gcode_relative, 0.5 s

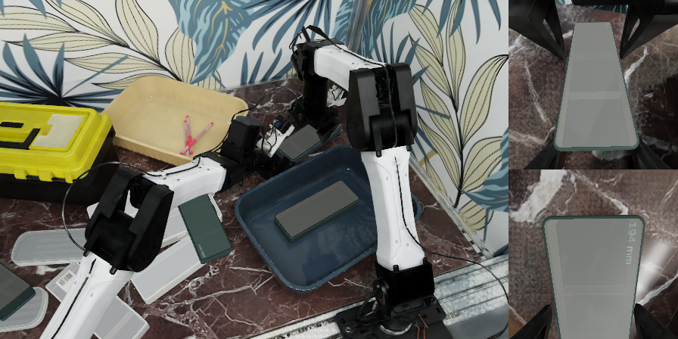R 475 -349 32, 5 -13 -99, -92 -39 0, 78. L 428 -247 13, 33 -79 -52, -92 -39 0, 67. Camera -134 10 704, 61 -20 -77, -30 -95 1

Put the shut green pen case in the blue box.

T1 G91 G1 X0.3 Y-0.1 Z-0.1 A-0.1 B0.3 C0.0 S76.8
T2 G91 G1 X0.0 Y0.0 Z0.0 A0.0 B0.0 C0.0 S65.2
